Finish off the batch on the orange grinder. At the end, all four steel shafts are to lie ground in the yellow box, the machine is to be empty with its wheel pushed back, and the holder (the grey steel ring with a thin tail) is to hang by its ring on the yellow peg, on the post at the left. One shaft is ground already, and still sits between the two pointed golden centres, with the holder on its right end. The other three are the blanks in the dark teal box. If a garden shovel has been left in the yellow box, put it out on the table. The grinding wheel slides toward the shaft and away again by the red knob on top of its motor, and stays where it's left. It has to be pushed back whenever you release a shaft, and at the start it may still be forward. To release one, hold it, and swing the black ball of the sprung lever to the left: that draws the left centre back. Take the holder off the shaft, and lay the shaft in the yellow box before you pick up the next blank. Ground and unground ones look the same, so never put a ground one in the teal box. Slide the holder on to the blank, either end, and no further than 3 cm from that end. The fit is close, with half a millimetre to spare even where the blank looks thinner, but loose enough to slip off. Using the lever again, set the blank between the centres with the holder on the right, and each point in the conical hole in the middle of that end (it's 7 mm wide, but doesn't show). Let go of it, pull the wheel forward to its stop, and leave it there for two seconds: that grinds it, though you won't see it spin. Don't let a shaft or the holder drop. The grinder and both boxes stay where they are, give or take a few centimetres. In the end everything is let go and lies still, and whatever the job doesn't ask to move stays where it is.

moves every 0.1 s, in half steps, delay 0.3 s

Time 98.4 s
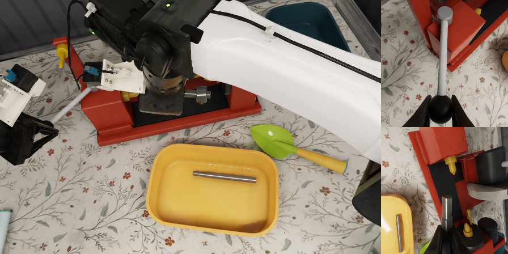C561 R477609331478589539506461592012 L422619317537579549582498443028

R487554542509472494490 L504496511508512500500
R489564534503480496490 L506496509508512500500
R489554524500486498490 L506496509508510500500
R490560520496490497490 L506496509508510500500
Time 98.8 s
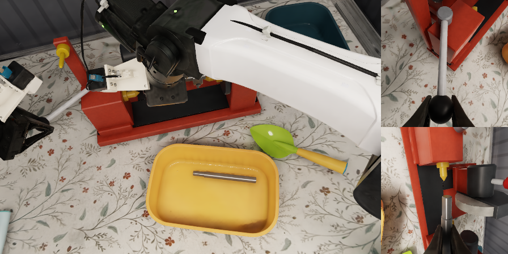C561 R476613338474586544489453587012 L420619318539579547578498438028

R491564516495490495490 L506496509508510500500
R493568515493492494490 L506496509508510500500
R496568511491492492490 L505496507506508499500
R498562508491494492490 L503496507506504499500
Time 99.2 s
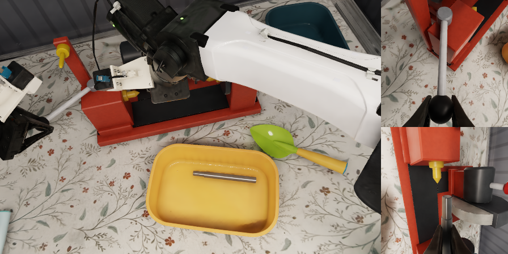C561 R475617343470584546488449585012 L420619318541578547577498437028

R499556506493494493490 L503496505
R499554506493494494490 L503496505
R501556506491494492490 L503496505
R501554504491494492490 L503496505
